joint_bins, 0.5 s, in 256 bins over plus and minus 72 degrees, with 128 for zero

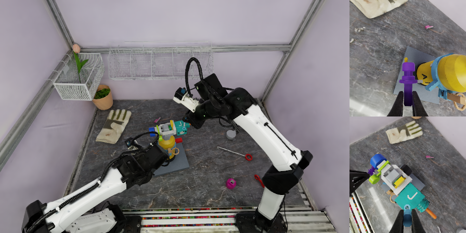R joints 42 105 128 -73 -10 -13, 315 14 345, 34 54 -77, 84 -54 -1, 13. L joints -51 61 51 -53 -38 -77, 229 181 189, 68 10 -73, 46 -83 31, 10. Camera -110 67 878, 63 -2 -77, -2 -100 0

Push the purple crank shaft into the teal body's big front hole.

128 128 128 128 128 128 27 109 138 141 145 133 124 0
